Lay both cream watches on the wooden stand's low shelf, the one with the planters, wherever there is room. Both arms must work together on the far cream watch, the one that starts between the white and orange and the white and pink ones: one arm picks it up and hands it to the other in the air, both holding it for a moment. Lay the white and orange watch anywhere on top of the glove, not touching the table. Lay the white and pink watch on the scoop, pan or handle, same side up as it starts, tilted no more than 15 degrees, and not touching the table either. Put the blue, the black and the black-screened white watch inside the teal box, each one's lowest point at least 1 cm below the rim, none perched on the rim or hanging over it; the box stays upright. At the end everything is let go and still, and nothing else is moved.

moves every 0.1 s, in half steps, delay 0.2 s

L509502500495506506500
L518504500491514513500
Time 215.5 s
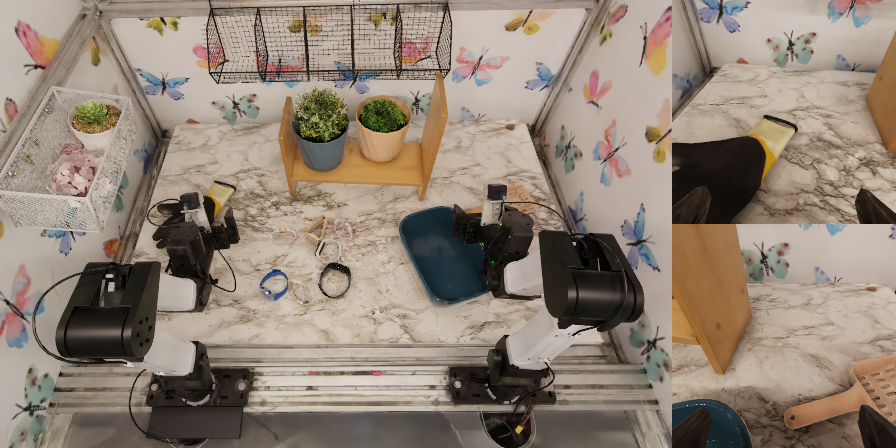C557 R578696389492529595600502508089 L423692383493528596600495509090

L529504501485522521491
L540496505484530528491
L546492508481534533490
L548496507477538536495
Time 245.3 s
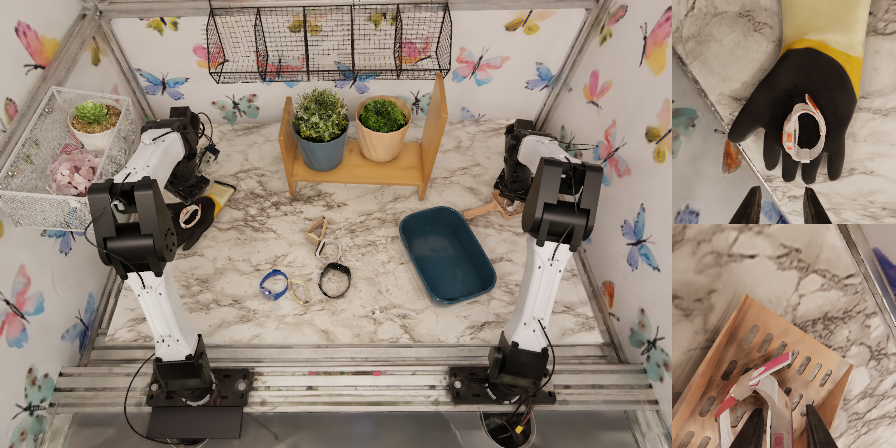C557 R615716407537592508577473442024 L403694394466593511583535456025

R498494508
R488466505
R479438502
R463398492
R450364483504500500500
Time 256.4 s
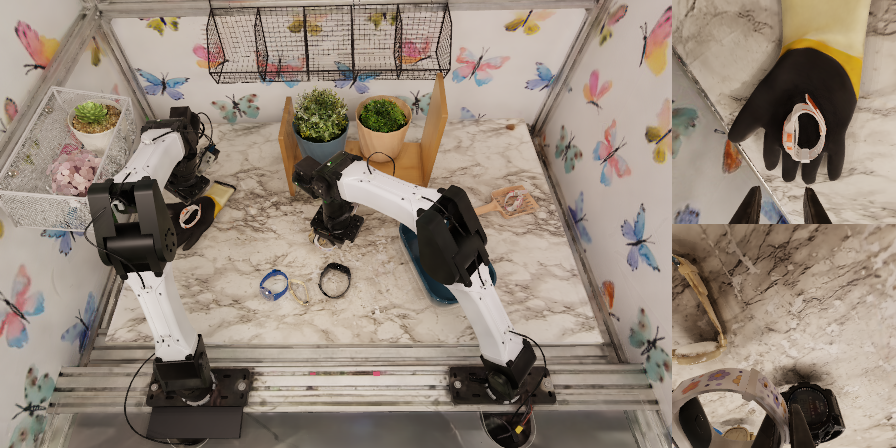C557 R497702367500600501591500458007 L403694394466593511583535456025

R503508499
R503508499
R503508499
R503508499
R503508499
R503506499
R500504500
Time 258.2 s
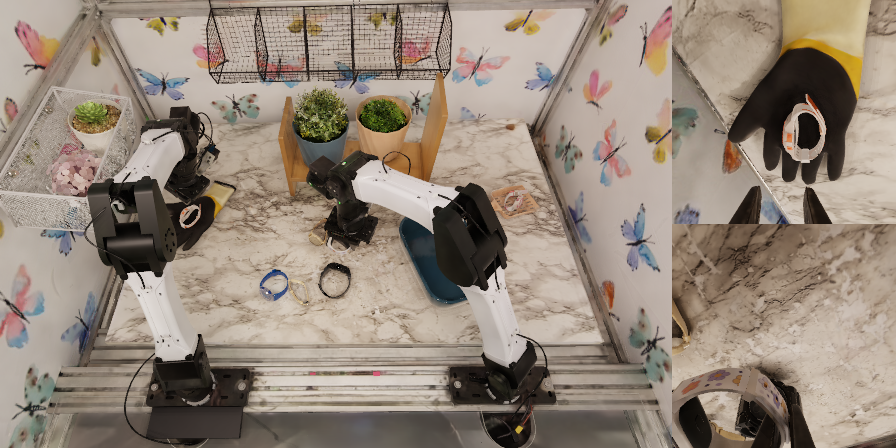C557 R508700364503600499593497464007 L403694394466593511583535456025

R557470498503480504500
R564474494503476504500
R582476488501474503500
R562474498502480505500
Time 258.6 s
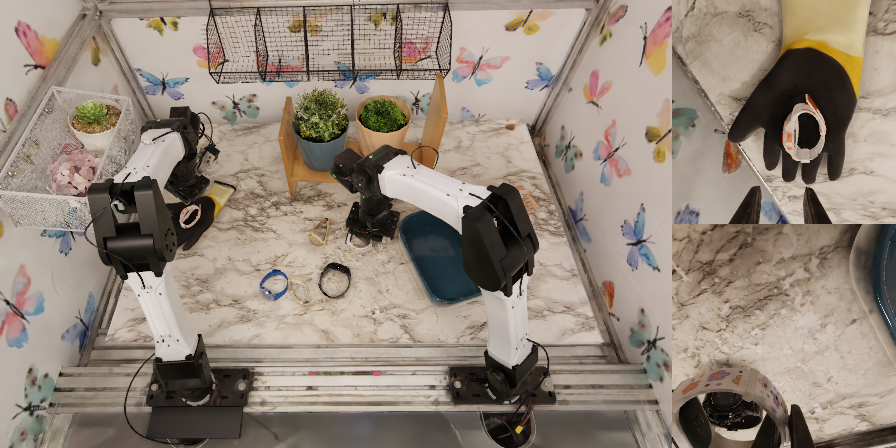C557 R518696363503600498596497472007 L403694394466593511583535456025

R558476501504478506500
R563484496503476504500
R579490486501474503500
R559488494503478504500
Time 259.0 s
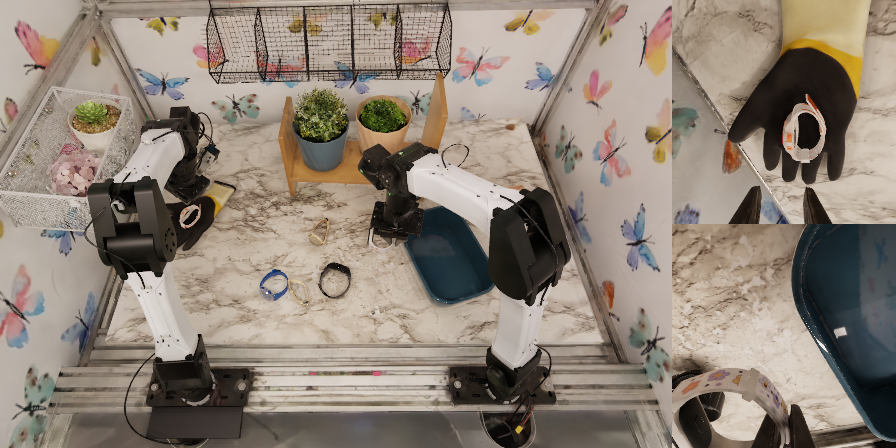C557 R530694361502600499598498480007 L403694394466593511583535456025

R562490498504478505500
R564498497503474504500
R579504491501472503500
R560500497503478504500
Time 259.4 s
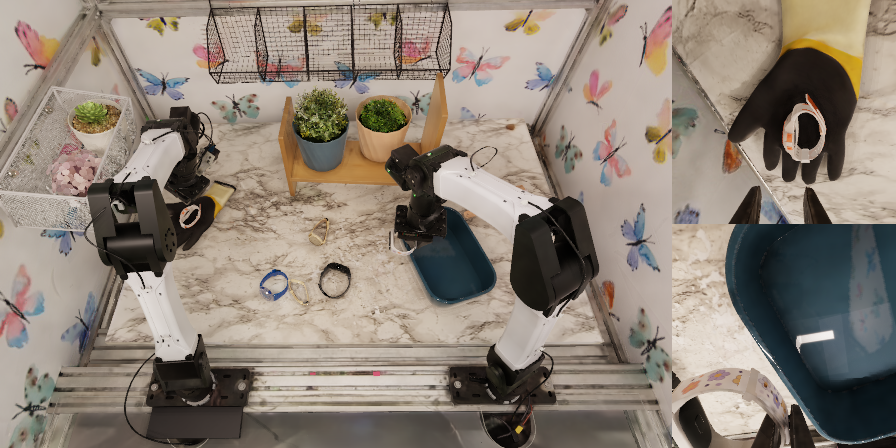C557 R542693360502600498599498488007 L403694394466593511583535456025

R552512500504478505500
R552528500504476505500
R564542494503474504500
R546528503504480505500
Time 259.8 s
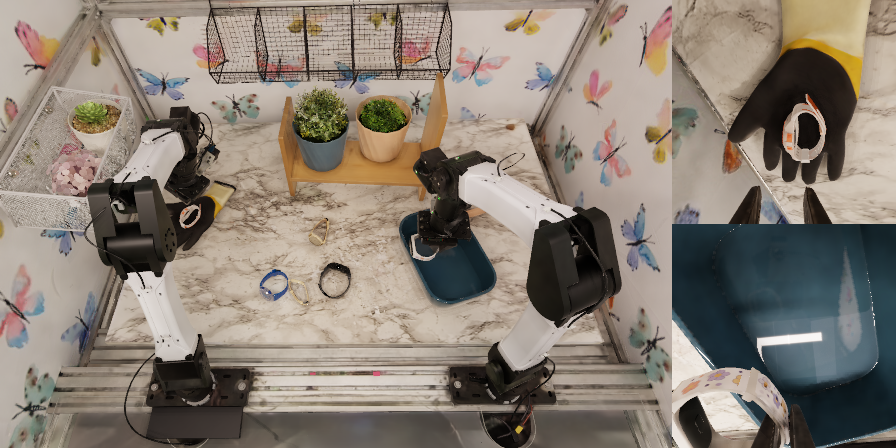C557 R553696358503600497600497497007 L403694394466593511583535456025

R522538509506484505500
R503548515508486506500
R502556510506490505500
R498554513506492505500
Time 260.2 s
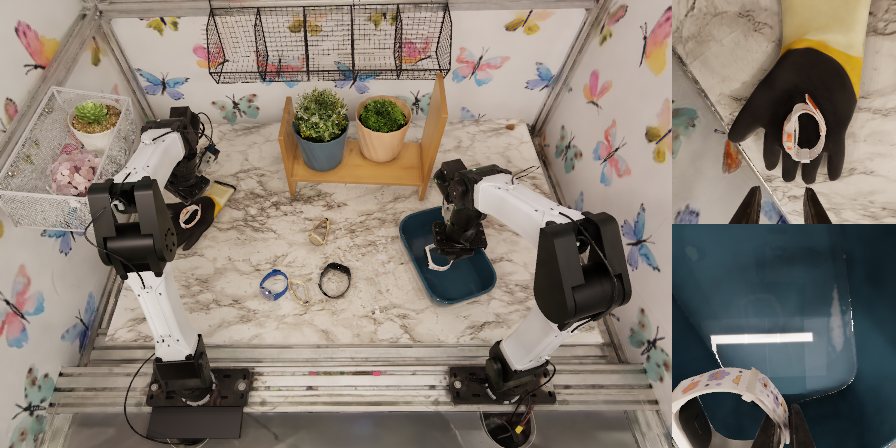C557 R560702356503600497600497502007 L403694394466593511583535456025

R496548516506496505500
R494546515504498505500
R495540513
R496534512
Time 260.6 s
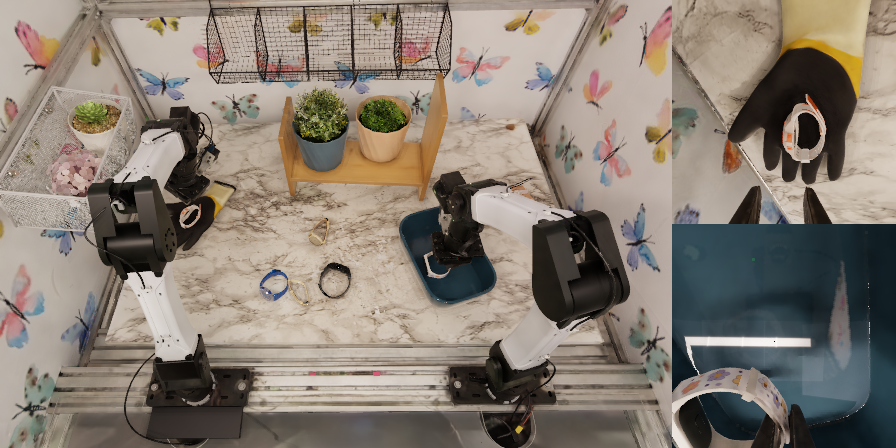C557 R561710356502600498600498505007 L403694394466593511583535456025

R495528509
R497522505
R497522505
R498524504
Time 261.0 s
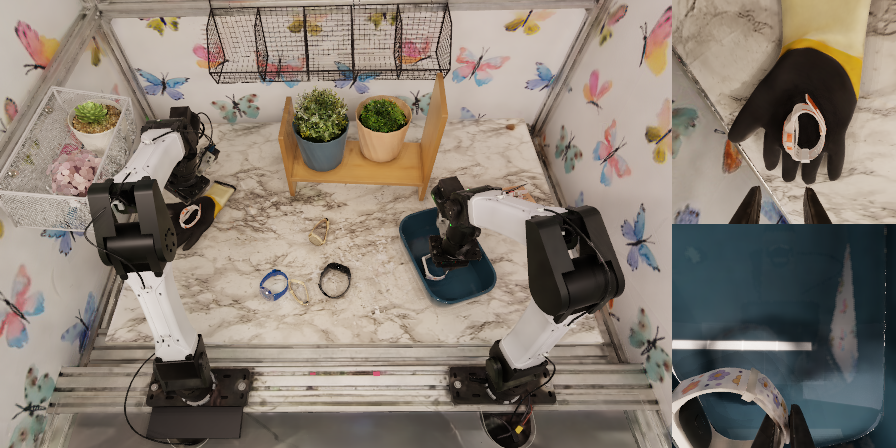C557 R560714357502600500600498505007 L403694394466593511583535456025

R499522502
R500520500
R499518502
R499516502
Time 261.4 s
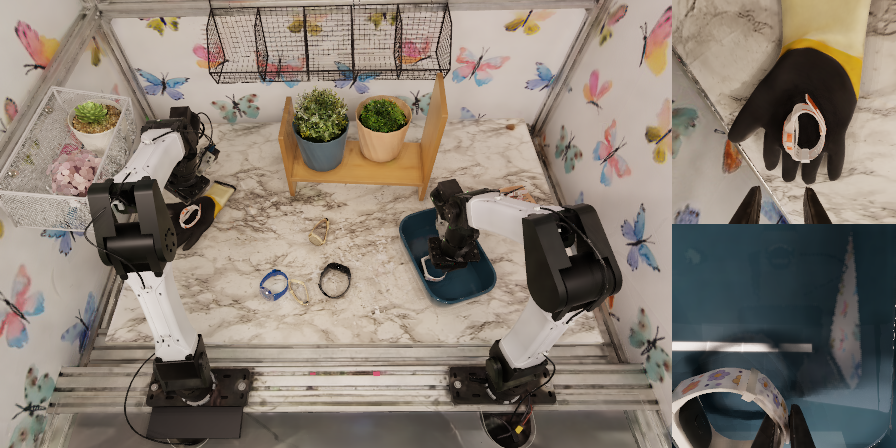C557 R560716357502600500600498505007 L403694394466593511583535456025

R498514499
R498512499
R498510499
R498510499
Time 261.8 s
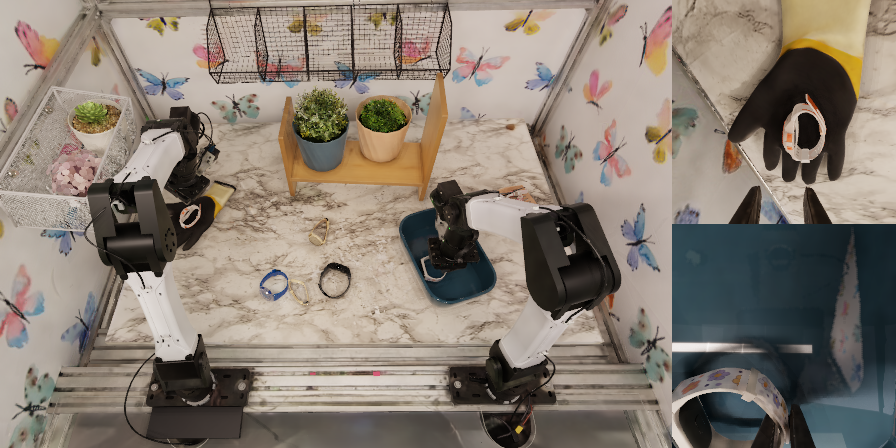C557 R560717358502600501600498505007 L403694394466593511583535456025

R499510497
R499508497
R498506499
hold
hold
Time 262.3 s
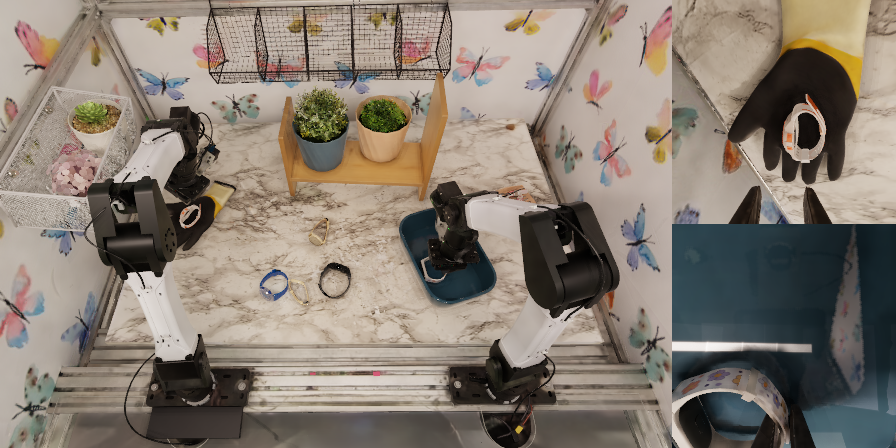C557 R560718357502600500600498505007 L403694394466593511583535456025

hold
hold
R498500499499498502514
R497500501499498502514
R500500500500500500509
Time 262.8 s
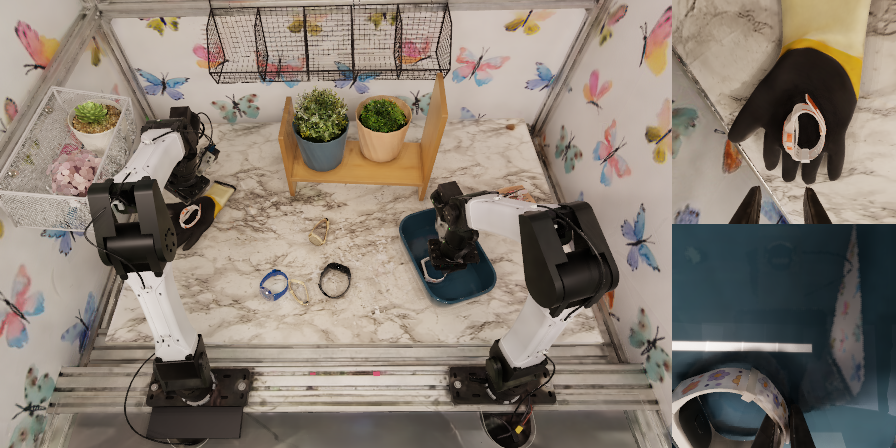C557 R560718358502600500600498506011 L403694394466593511583535456025

hold
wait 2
R502464501
R500430500
R498384504
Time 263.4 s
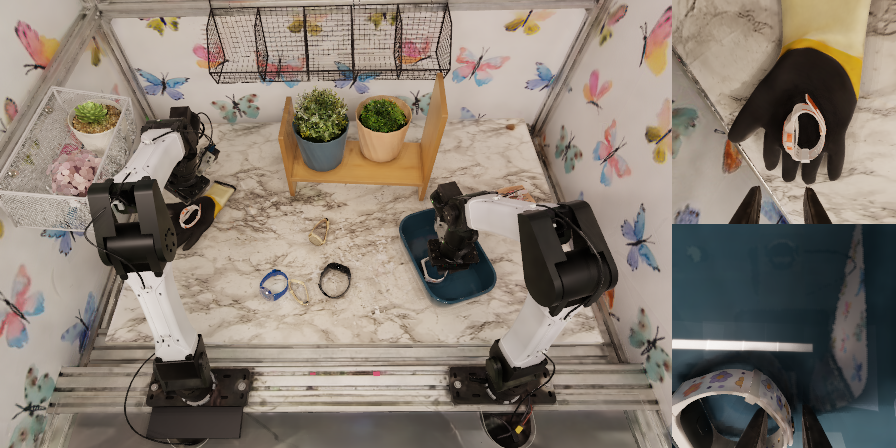C557 R560718357501600499600499506020 L403694394466593511583535456025

R495348504
R469376491503492504500
R446420470496486503500
R426460455493482501500
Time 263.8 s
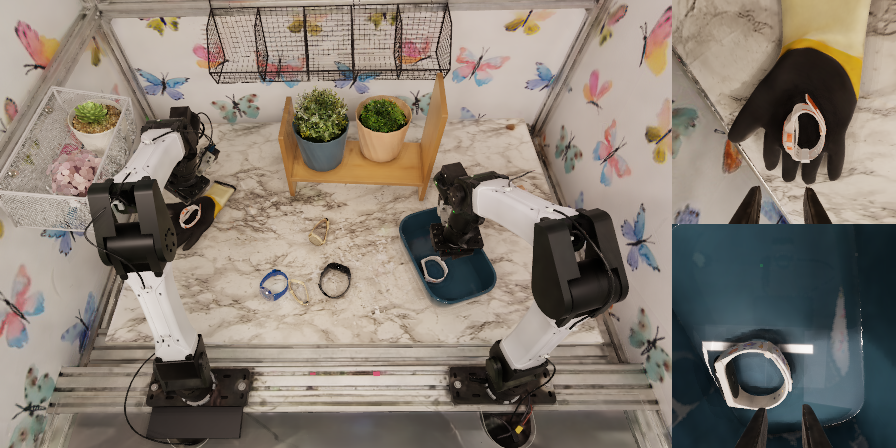C557 R559700362499600504600500506020 L403694394466593511583535456025

R415478461495480502505
R409484476500482504505
R409490485504484506500
R429496490502490505500
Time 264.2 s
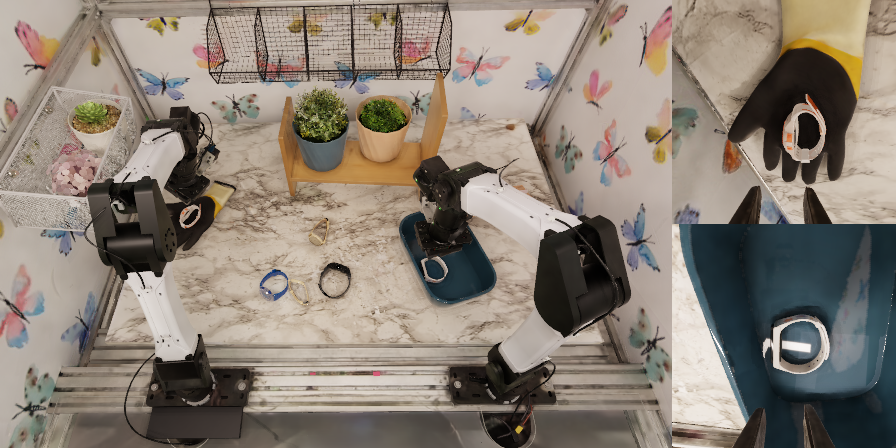C557 R546696356499600502598501520024 L403694394466593511583535456025

R428496492504490506500
R420494497505488507500
R405494496507484508500
R420494499507488508500
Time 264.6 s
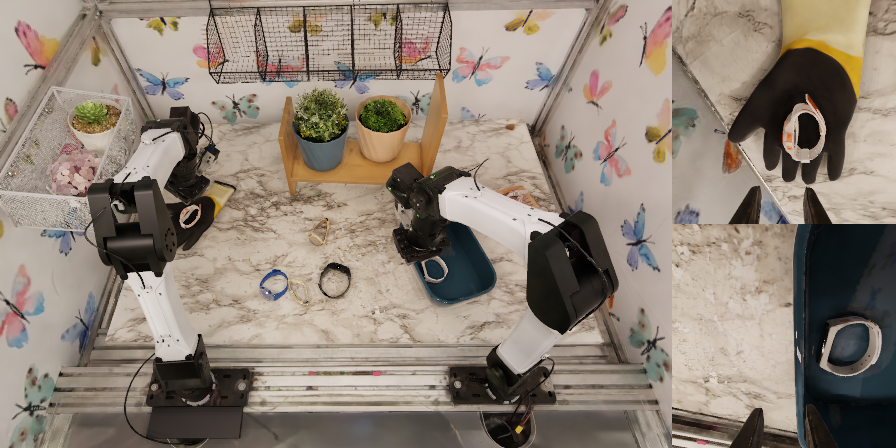C557 R535697353497600501596503529024 L403694394466593511583535456025

R420494497507488508505
R419492497507488508505
R403494495508484511500
R420494495507486508500
